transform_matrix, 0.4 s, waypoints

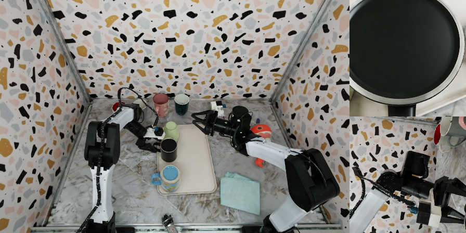R 395 -34 249, 42 90 -11, 8 -15 -99, 47. L 377 137 70, -22 -66 -72, -95 31 1, 64. Camera -120 64 882, 64 -2 -77, -1 -100 1
right matrix: 0.904 0.075 0.422 0.395 -0.408 -0.152 0.900 -0.034 0.132 -0.986 -0.107 0.249; gripper: 0.047
left matrix: -0.219 -0.950 -0.224 0.377 -0.684 0.313 -0.659 0.137 0.696 0.009 -0.718 0.070; gripper: 0.064

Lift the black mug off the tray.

right matrix: 0.900 0.075 0.430 0.395 -0.417 -0.146 0.897 -0.033 0.130 -0.986 -0.100 0.249; gripper: 0.048
left matrix: -0.226 -0.953 -0.202 0.377 -0.686 0.303 -0.662 0.134 0.692 -0.011 -0.722 0.068; gripper: 0.063
